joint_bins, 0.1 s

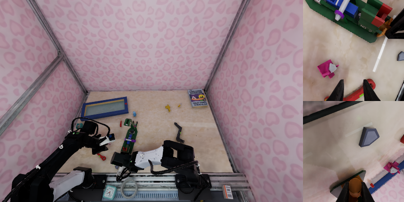R joints 80 109 61 -11 21 -90, 134 111 29, 43 40 -81, 16 85 51, 19. L joints -8 61 36 -53 18 61, 181 227 79, 14 -33 -93, -94 -33 -2, 32. Camera -114 -80 884, 64 1 -77, 0 -100 -2

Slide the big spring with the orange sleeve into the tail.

128 128 128 128 128 128 0 128 128 128 128 128 128 85
